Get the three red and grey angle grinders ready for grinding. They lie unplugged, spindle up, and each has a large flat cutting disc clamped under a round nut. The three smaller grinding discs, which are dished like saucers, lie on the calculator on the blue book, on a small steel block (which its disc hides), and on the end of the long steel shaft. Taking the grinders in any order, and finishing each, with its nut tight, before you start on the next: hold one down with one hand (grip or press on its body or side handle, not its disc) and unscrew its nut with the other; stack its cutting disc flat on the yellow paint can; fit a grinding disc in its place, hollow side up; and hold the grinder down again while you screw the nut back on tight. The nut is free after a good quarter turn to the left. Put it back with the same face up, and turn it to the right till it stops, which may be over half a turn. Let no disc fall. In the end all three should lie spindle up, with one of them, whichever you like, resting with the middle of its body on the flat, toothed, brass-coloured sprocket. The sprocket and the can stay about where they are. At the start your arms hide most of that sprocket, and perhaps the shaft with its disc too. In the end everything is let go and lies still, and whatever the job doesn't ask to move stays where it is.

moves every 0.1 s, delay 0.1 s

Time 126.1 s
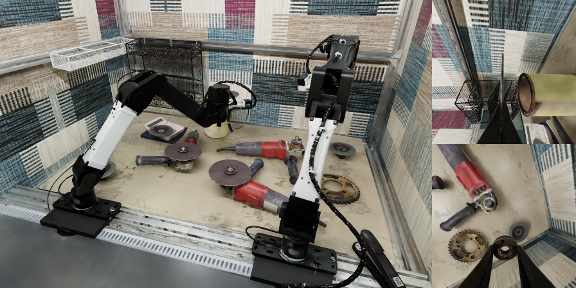C529 R593600489495594534564477573037 L507604535507505600506600494002

L489506502500497502498
L491506501
L494501503501498500498
L496496505502498499498
L497496504
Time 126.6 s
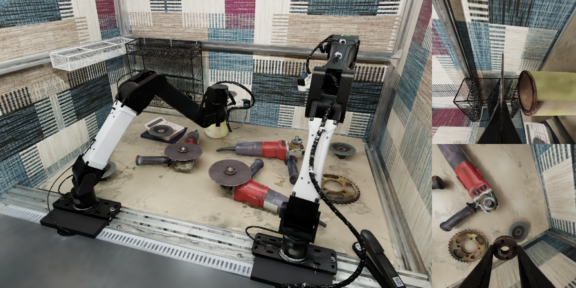C529 R593600489495594534564477573037 L506604536505505600506600495002

L497495503
L498493502
L498492501
L498492501
L498493501
L498494501
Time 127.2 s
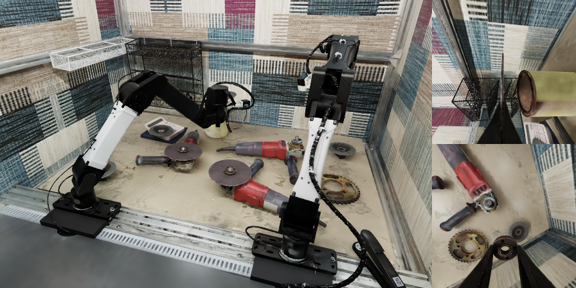C529 R593600489495594534564477573037 L505604536504504600507600495002

L498495501
L499497501
L499498500
hold
hold
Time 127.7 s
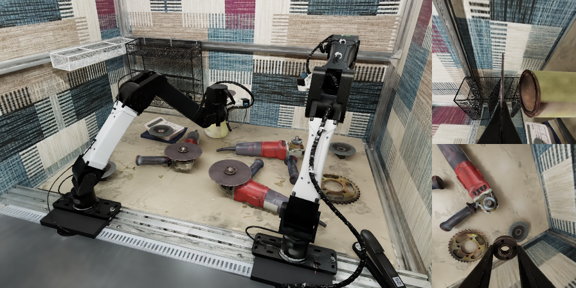C529 R593600489495594534564477573037 L505603537503503600507600496002

hold
L499512498498500502498
L498526497496500505498
L498535495495501507498
L499545493493501509498
L500547492493501510498
L501543491494502509498
L499527496496501505498
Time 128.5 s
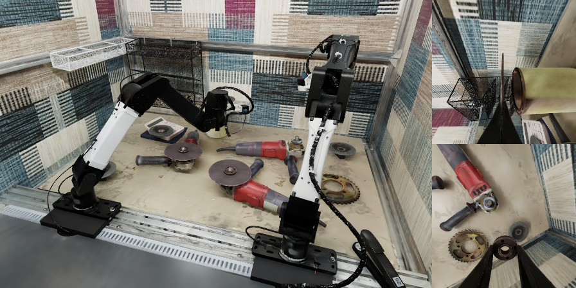C529 R593600489495594534564477573037 L504611536503507600501600493002

L499513501498500502498
L500507501
L501507500
L502507499
L502507499
L502507499
L502507499
L502507499499500501523
L502506499499500501523
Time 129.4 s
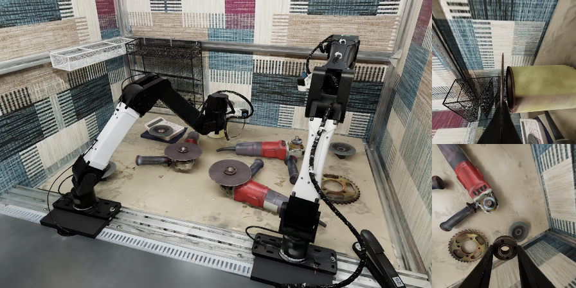C529 R593600489495594534564477573037 L504614536503508600500600492007

L501504499499500501540
L500503500499500500540
L500502500499500500540
L500503500499500500530
L500503500499500501516
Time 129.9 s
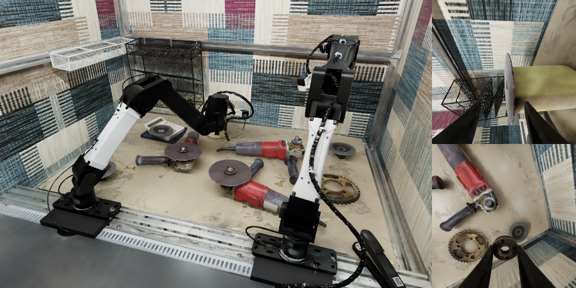C529 R593600489494594534564477573037 L504614536503508600500600492078

L500504500499500501505
L499495488499502501500
L499486477500504501500
L494492465497504502500
L491490455496504502500
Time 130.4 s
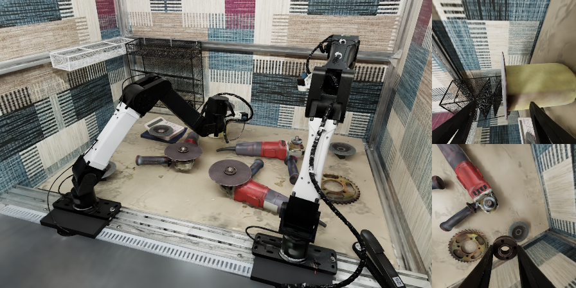C529 R593600489494594534564477573037 L503618532504512599496599488083

L492485463497503500500
L485486472496498498462
L478491480494493497462
L469495477492490497480
L465496473492489497500
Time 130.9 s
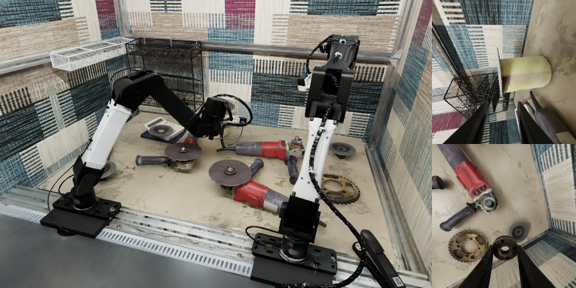C529 R593600489494594534564477573037 L500617522503519598496598481046

L464495468492489497500
L464494467493489497500
L463495468493490498500
L461495469494490498500
L460496469494490498500
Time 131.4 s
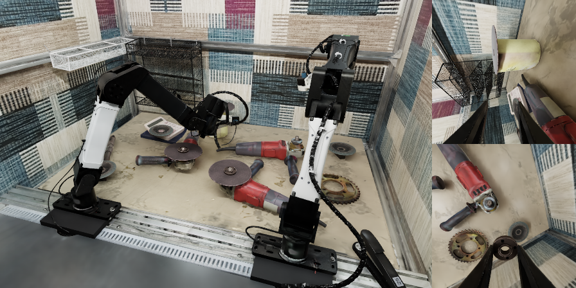C529 R593600489494594534564477573037 L490616511495528596503596472046

L460496470495490498500
L460497470496490499500
L459498470496490499500
L458498471496491500500
L457498472497491500500
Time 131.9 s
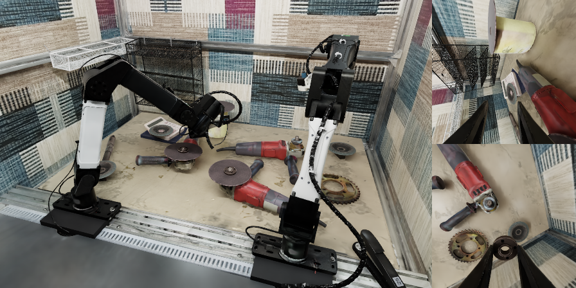C529 R593600489494594534564477573037 L480615502487535593512593466046

L457497473497490500500
L457497473497490501500
L457498473498490501500
L455497473498490502500
L454498474498490502500
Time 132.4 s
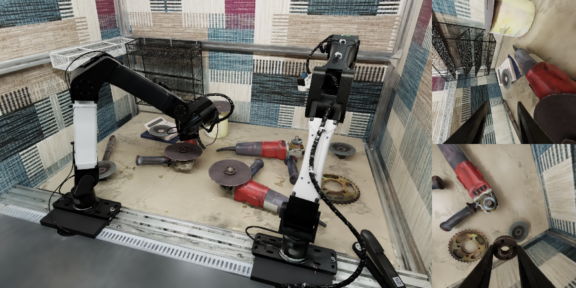C529 R593600489494594534564477573037 L469615494480541589520590462046

L454498474499490503500
L454500473498491503500
L455501472497491503500
L454503472497491503500
L454504471496491502500
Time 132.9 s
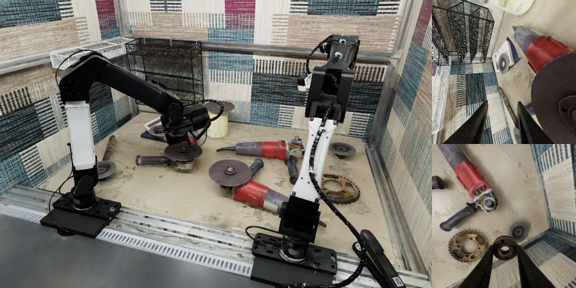C529 R593600489494594534564477573037 L458615486472545585527589462046

L453508469495491502500
L453509467494491502500
L452509467494490503500
L451509467494489503500
L449509467495488504500
